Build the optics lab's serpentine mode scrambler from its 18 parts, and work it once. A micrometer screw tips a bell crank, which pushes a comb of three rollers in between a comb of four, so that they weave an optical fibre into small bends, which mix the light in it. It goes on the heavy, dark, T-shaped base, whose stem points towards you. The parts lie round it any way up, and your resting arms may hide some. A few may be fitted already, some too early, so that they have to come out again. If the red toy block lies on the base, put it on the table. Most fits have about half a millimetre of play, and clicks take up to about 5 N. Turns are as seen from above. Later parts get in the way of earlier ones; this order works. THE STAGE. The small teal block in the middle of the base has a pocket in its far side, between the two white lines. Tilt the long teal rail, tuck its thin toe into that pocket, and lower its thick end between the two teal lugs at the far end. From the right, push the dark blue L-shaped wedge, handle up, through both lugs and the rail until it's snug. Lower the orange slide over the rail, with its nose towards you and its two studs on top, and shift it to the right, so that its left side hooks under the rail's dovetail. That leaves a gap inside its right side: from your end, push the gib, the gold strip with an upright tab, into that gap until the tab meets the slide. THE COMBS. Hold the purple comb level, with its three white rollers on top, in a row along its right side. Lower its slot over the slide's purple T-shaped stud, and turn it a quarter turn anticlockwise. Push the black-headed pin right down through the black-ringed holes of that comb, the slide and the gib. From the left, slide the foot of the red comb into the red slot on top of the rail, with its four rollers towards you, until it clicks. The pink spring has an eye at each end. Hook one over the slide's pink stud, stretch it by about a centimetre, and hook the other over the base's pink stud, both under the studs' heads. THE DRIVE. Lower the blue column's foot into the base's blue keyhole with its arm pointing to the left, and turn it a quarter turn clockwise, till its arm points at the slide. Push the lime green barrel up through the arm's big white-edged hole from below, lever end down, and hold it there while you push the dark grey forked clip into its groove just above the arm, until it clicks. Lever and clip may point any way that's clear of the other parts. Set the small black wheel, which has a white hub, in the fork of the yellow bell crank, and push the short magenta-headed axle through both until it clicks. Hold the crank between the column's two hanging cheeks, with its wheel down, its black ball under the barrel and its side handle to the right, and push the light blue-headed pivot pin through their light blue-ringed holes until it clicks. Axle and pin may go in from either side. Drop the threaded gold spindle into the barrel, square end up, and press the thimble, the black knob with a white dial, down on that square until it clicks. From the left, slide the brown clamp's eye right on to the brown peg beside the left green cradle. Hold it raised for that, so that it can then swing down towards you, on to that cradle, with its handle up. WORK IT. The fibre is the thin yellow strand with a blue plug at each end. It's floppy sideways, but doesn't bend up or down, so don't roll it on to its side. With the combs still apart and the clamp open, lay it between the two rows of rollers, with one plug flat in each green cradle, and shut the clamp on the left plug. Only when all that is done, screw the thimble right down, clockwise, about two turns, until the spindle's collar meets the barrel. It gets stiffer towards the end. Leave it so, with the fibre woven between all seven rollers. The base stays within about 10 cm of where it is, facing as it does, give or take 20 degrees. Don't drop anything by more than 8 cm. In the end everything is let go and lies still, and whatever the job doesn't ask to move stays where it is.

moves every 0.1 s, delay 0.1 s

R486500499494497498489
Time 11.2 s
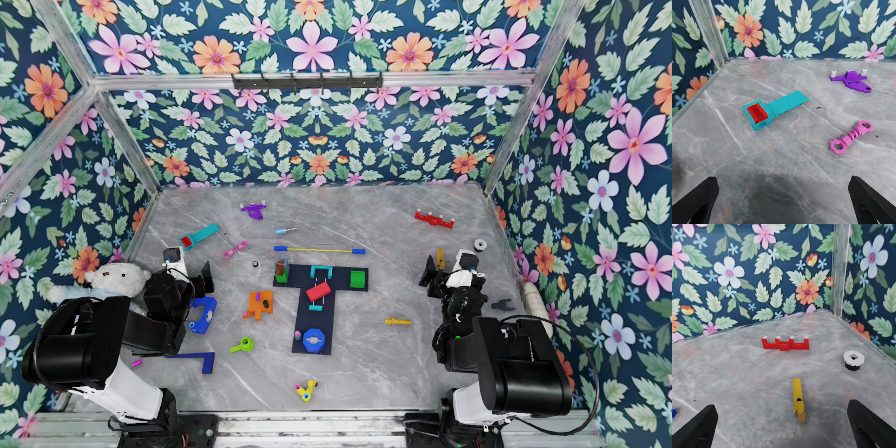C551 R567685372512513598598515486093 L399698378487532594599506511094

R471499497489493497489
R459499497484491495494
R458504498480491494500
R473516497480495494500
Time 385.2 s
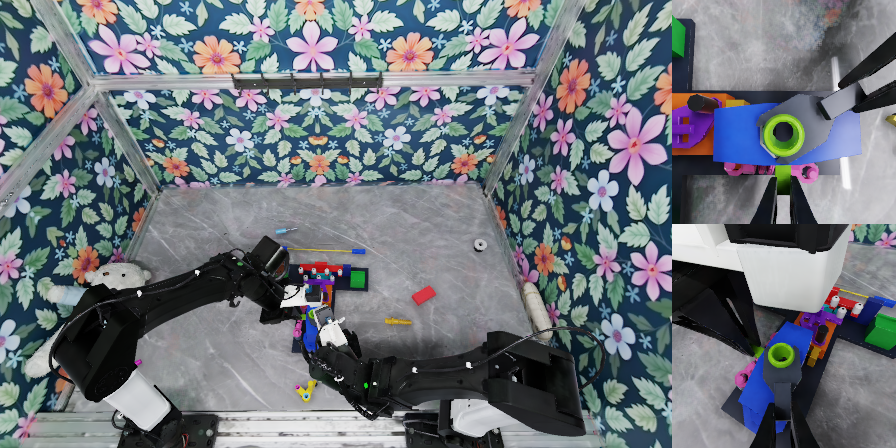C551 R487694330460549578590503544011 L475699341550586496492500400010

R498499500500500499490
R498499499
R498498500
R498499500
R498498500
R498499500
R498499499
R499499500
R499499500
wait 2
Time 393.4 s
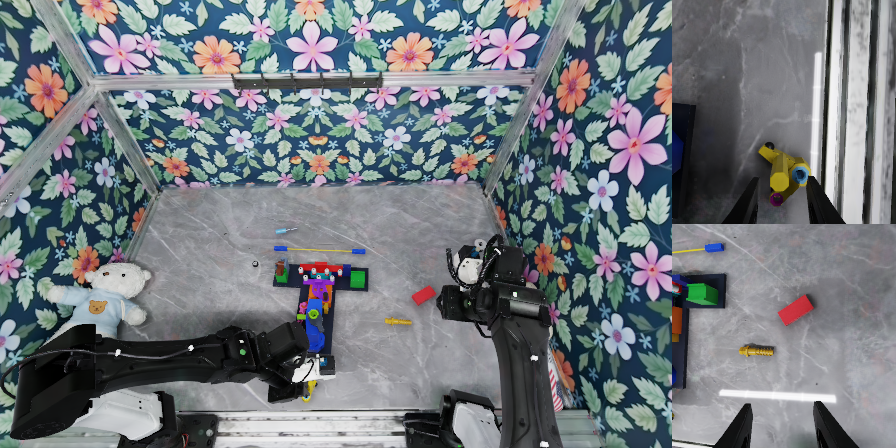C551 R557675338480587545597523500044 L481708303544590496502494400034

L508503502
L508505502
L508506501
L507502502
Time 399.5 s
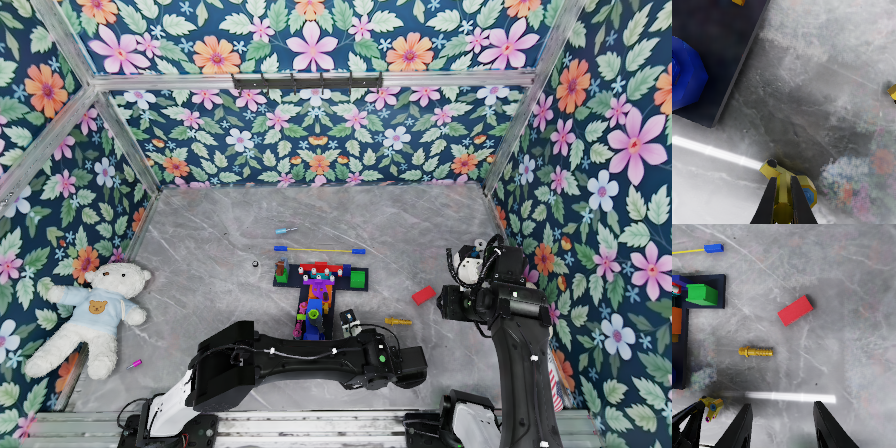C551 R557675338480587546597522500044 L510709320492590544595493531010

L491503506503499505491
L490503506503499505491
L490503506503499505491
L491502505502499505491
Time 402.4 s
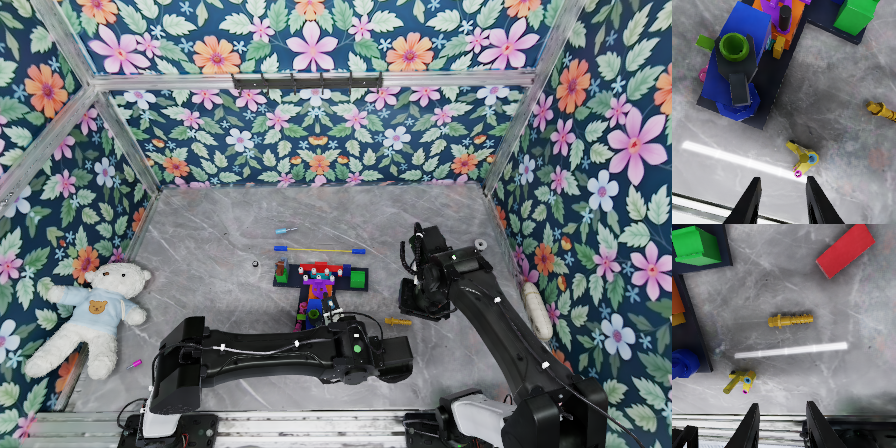C551 R536683335482598512596520481033 L499688320493588547596493528033

R479511486481508497500 L467471511501507496500
R485509488485506498500 L479472509501505494500
R485509486484507498500 L481471510502506492500
R483509485483507498500 L478476510501507493500
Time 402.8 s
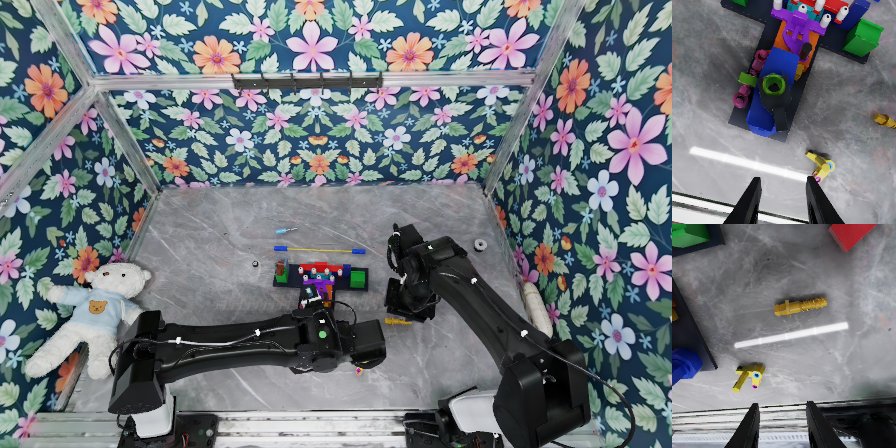C551 R531686334485599500595514473033 L490680323497588548597490524033

R476511484480506499500 L468476511501508495500
R482509484484505499500 L479478509501506494500
R483508483483506499500 L480478508501507493500
R482508482482506498500 L476482507500508494500
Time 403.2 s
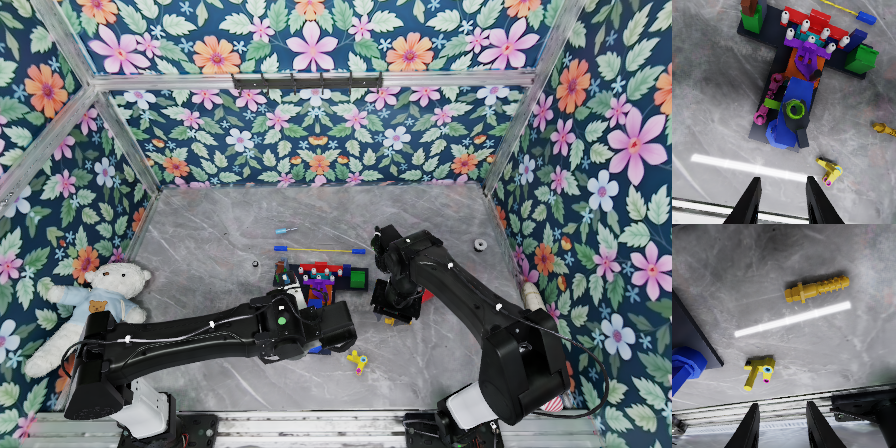C551 R524689333485598488594510467033 L480674326501587549597488520033

R477511482479506498500 L468483510499509494500
R484509482482505498500 L478483507500507493500
R484508482482506498500 L480484507500509492500
R482508481481506498500 L478488507500510493500
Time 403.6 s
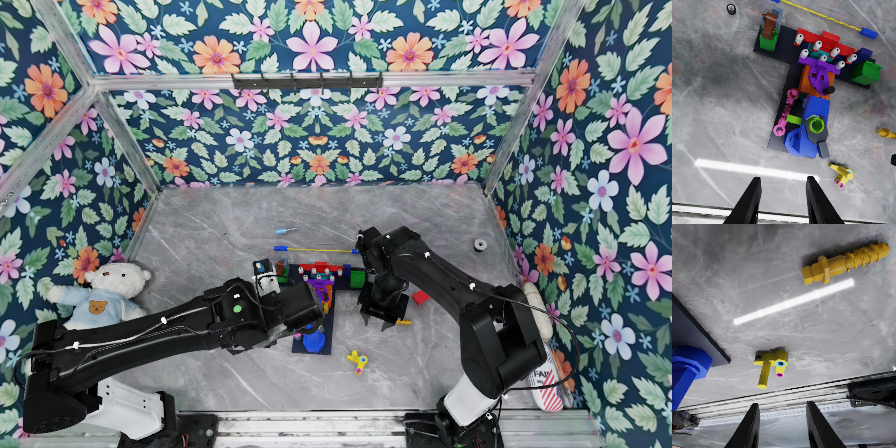C551 R518693332484596475592505462033 L469669330505587549598485516033

R477511481479506498500 L470489510500510493500
R484509481482505498500 L480488507501509492500
R489509480484504498500 L482489507501511491500
R492509479487504498500 L480493508501512492500
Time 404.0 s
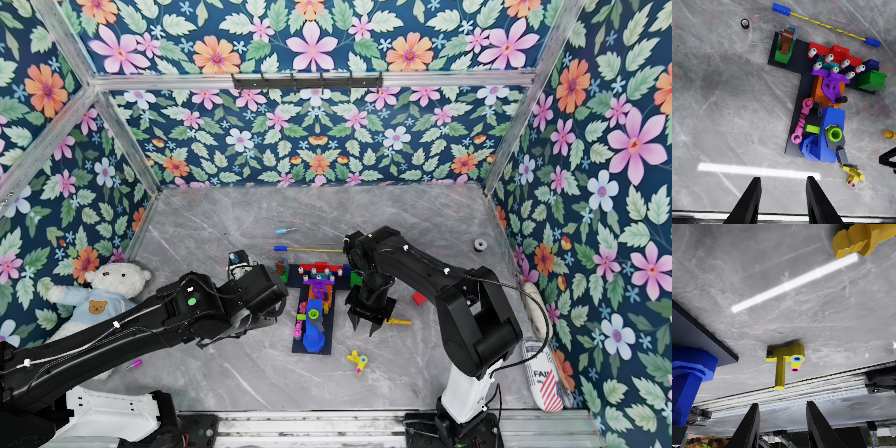C551 R511697330483592464590500457033 L457667333510587549598482511033

R490514478487503498500 L472494512501512492500
R493513481489502498500 L484492508502511492500
R498510483490501497500 L486493508503513491500
R503506485492501497500 L484497509503514491500
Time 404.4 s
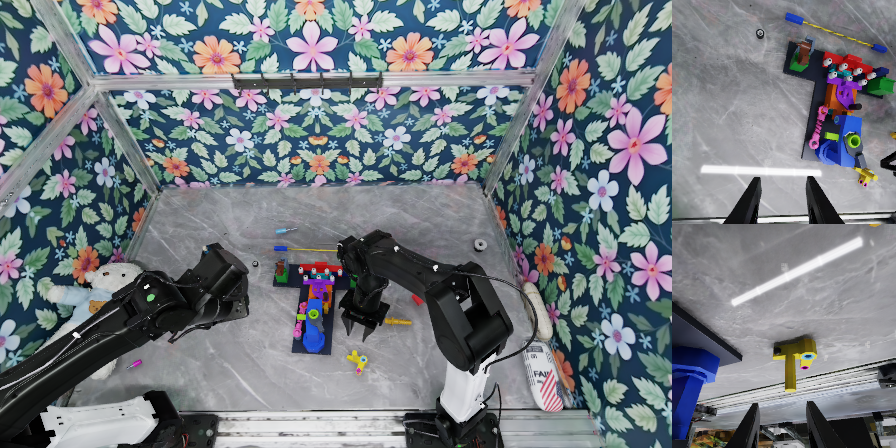C551 R508700328482590460590498455033 L446666336515587547598479508033

R504503485492501497500 L474499512503514491500
R504503485493500497500 L486495509504513491500
R505503485493500497500 L490496510506516491500
R505503486493500497500 L488499511506517490500
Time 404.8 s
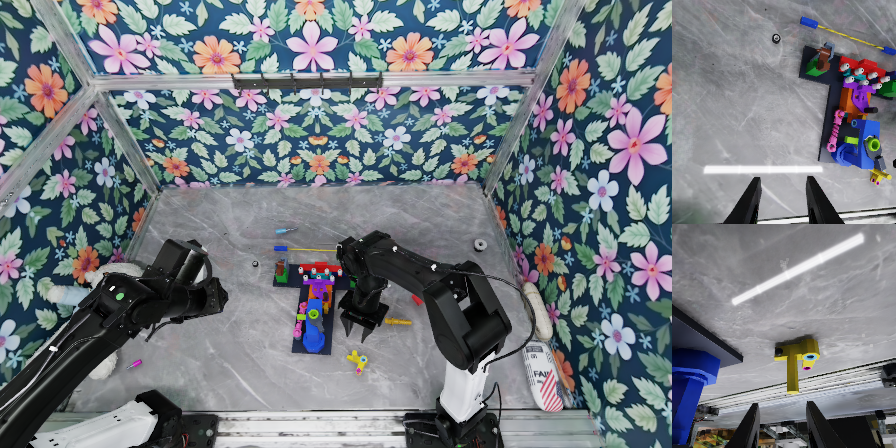C551 R507701328482589459589498455033 L435668339520587545597476504033

R505501489494500497500 L480502514507516490500
R504500493496500498500 L489497512508515491500
R502499495 L498496510510517492500
R501499497 L500496511510516492500
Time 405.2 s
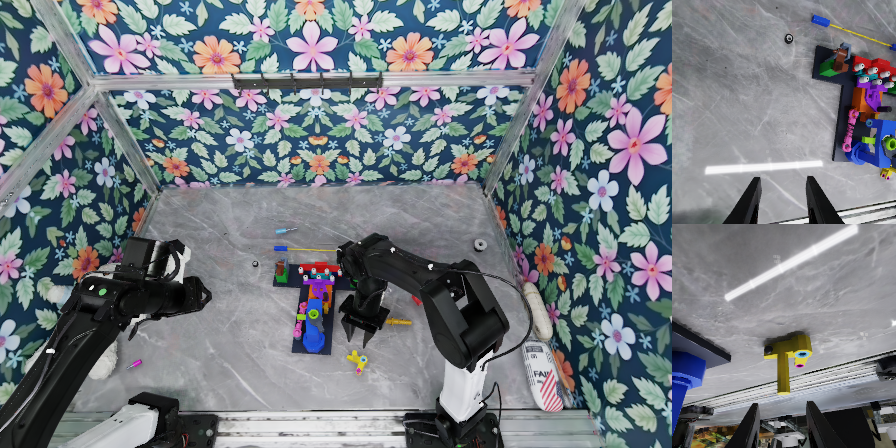C551 R508701325483588455589494455033 L425671341525587542596472501033

L497499511510513492500
L497498512509512493500
L502497511509511494500
L504496511509510495500
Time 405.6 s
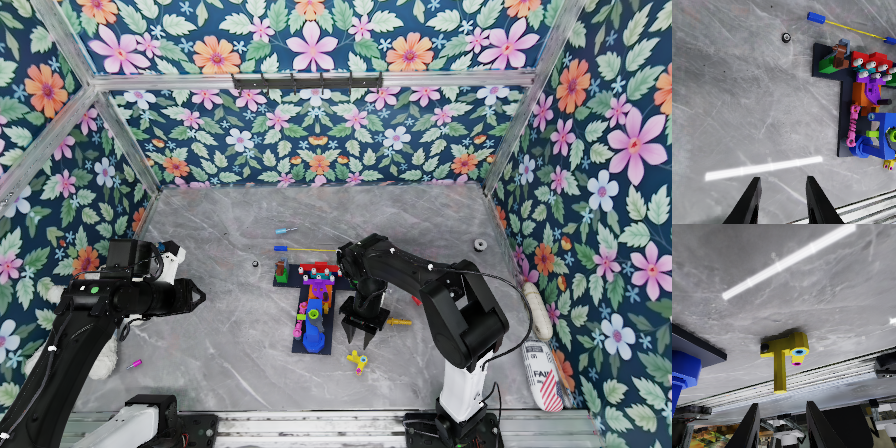C551 R509701325484587454589493455033 L420673342531586541595468496033

L505497510509509495500
L503498510509507495500
L502499511508506495500
L502499511508506496500
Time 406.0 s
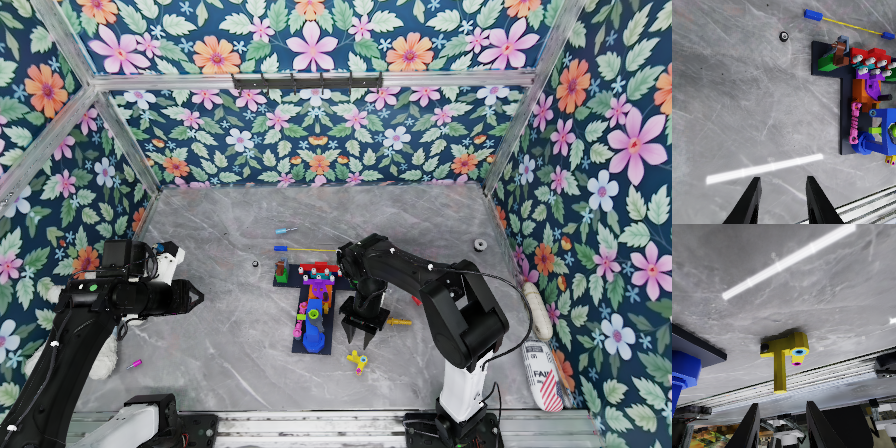C551 R509701325484587454589493455033 L419675342533585541594467492033

L503497511508506496500
L505495510508506496500
L506493510509505496500
L507493509508504496500
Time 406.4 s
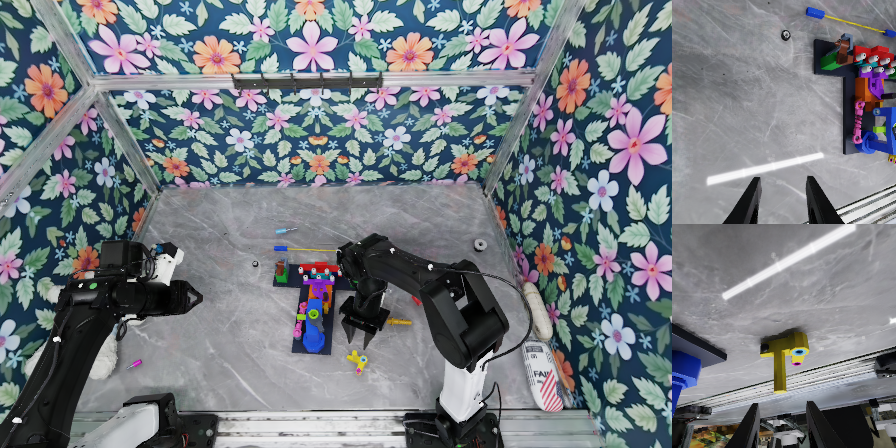C551 R509701325484587454589493455033 L418676343535585540594466490033

L506493509508504496500
L506492509508503496500
L505493508507503497500
L504494506506502498500
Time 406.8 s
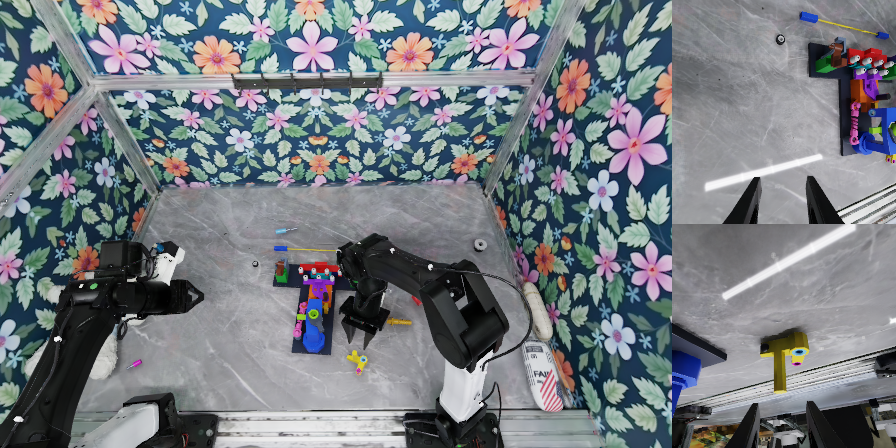C551 R509701325484587454589493455033 L419676344538582543592464487033

L502495503504501499500
L501498501
hold
hold
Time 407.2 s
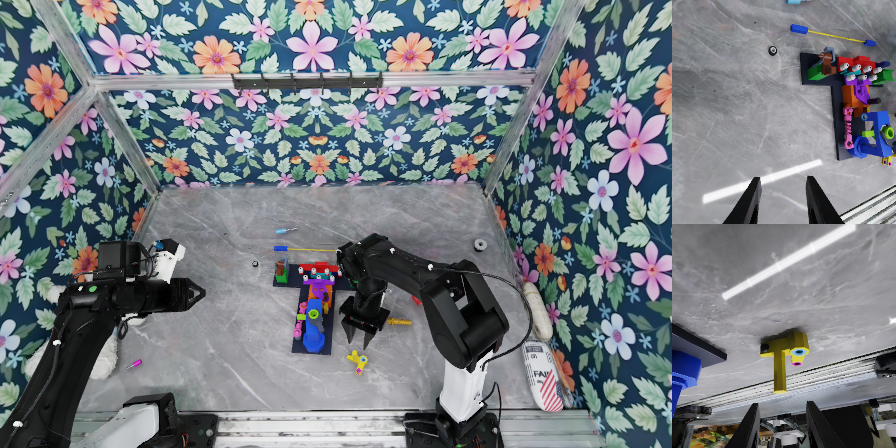C551 R509701325484587454589493455033 L420674345539580546592464484033

hold
hold
R498507498
R497512496
R496515494
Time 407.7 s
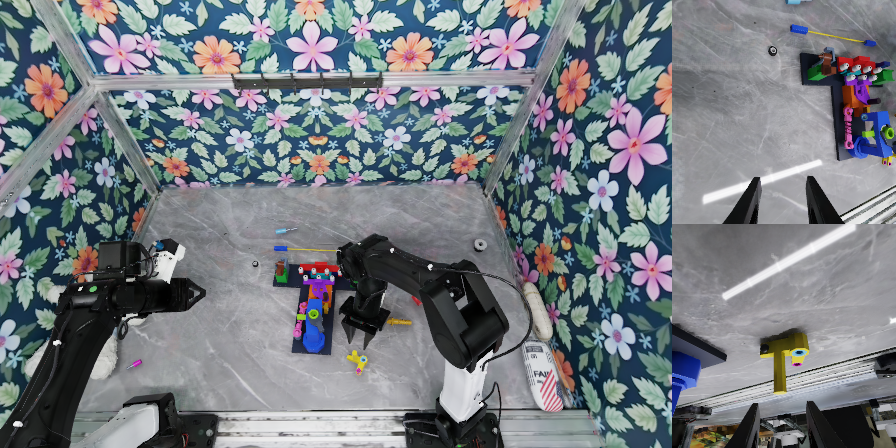C551 R509702324484587454589492455033 L420674345539580546592464484033

R495514496
R494513498
R494511498
R494511498
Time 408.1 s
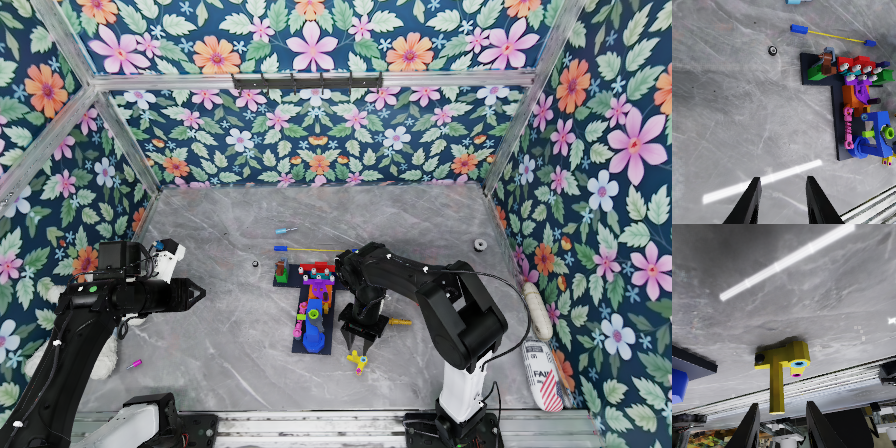C551 R508706322485588454589492455033 L420674345539580546592464484033

R495511497
R495511497
R496510497
R496507499
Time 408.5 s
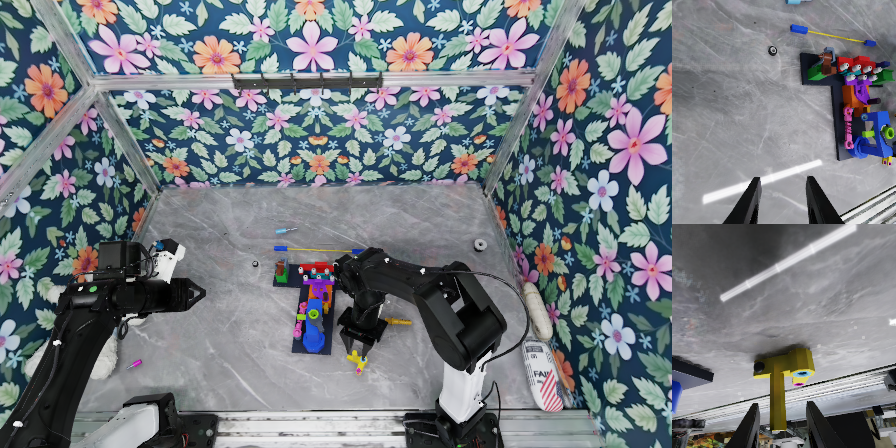C551 R508708321485588455589492455033 L420674345539580546592464484033

R496505500
R497504500
R498503500
R498503499
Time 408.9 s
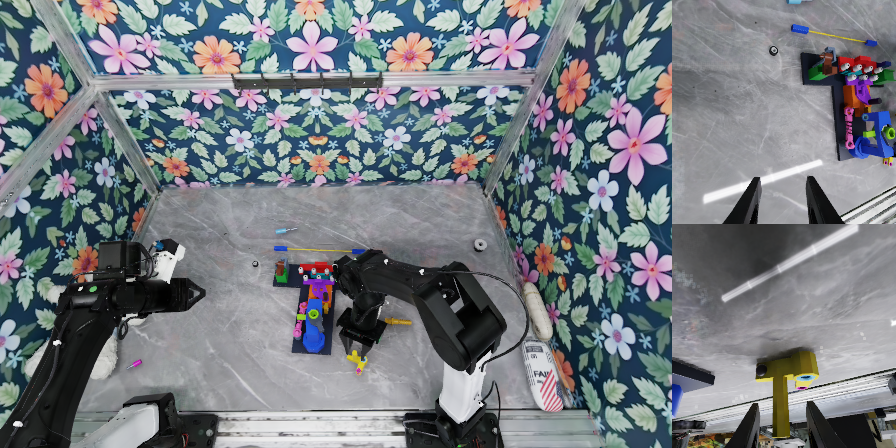C551 R507709321484588455589493455033 L419674345539580546592464485033

R498503499
R498503499
R499503499
R500502500
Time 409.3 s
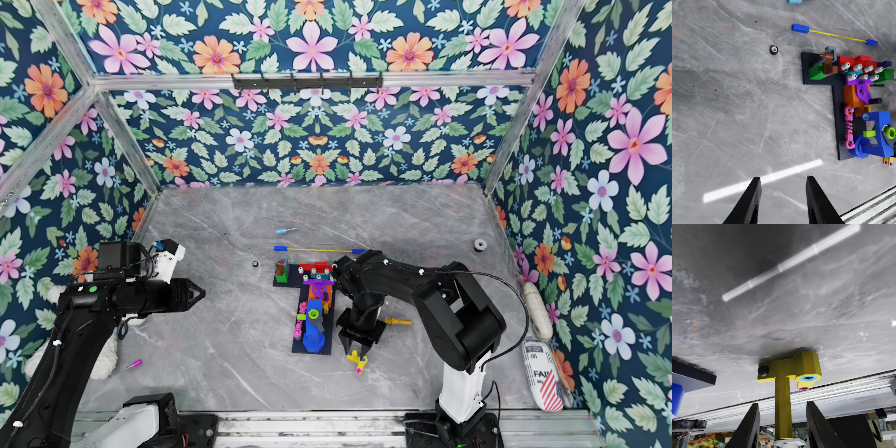C551 R507709321484588455589494455033 L419675345539580545592464485033

hold
hold
hold
R500500500500500500473
